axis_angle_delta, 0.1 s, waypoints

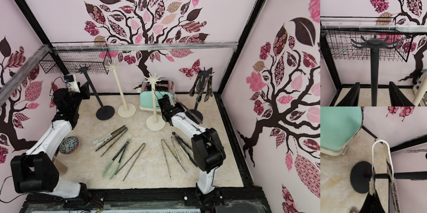R 462 -217 173, 71 -47 -53, 8 -69 72, 2. L 500 326 354, 100 0 -1, 0 -100 0, 45. Camera -108 -95 883, 64 0 -77, -2 -100 -2

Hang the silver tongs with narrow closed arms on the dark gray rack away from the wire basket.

right position: 0.2 0.0 6.0; rotation: 0.24 -0.90 -0.37 19.4; gripper: 0.0
left position: 0.0 0.0 -0.1; rotation: -0.38 -0.46 -0.80 0.6; gripper: 4.5
